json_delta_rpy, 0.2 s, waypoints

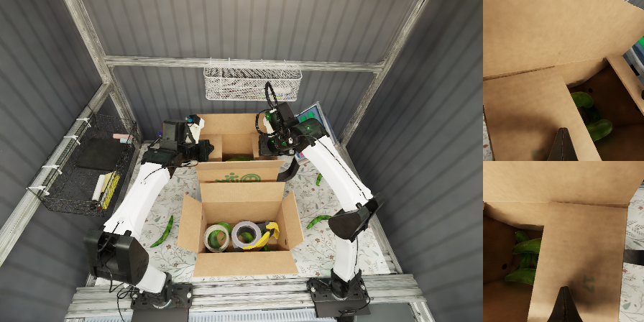R 404 -50 322, 51 29 -81, 17 -96 -23, 0. L 417 140 317, 62 -58 -53, -40 -82 42, 0. Camera -120 69 897, 63 -5 -77, -4 -100 3

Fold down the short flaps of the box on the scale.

{"right": {"position": {"x": 8.0, "y": 7.7, "z": -11.7}, "rotation": {"roll": 0.1, "pitch": 0.0, "yaw": -0.5}}, "left": {"position": {"x": 5.5, "y": -4.6, "z": -5.1}, "rotation": {"roll": -0.1, "pitch": -0.7, "yaw": -0.1}}}
